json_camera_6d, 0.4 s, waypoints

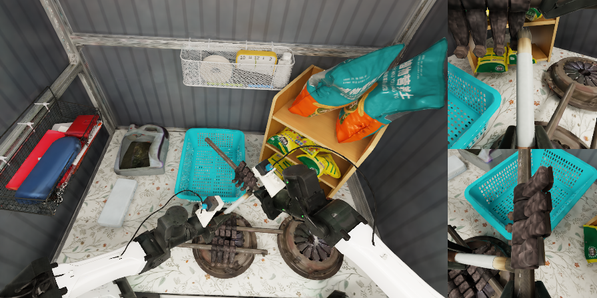R 106 129 676, -50 -5 87, 76 -50 41, 16. L 4 202 716, 83 -22 52, 52 66 -54, 14. Camera 871, 2 -62 -78
{"right": {"position": [0.106, 0.129, 0.676], "rotation": [-0.410, -0.866, -0.284, 0.765, -0.497, 0.410], "gripper": 0.016}, "left": {"position": [0.004, 0.202, 0.716], "rotation": [0.226, -0.717, -0.659, 0.517, 0.662, -0.543], "gripper": 0.014}}

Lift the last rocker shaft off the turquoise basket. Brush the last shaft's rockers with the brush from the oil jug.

{"right": {"position": [0.106, 0.128, 0.676], "rotation": [-0.410, -0.867, -0.285, 0.766, -0.497, 0.409], "gripper": 0.000}, "left": {"position": [-0.001, 0.193, 0.707], "rotation": [0.200, -0.710, -0.676, 0.537, 0.656, -0.530], "gripper": 0.000}}
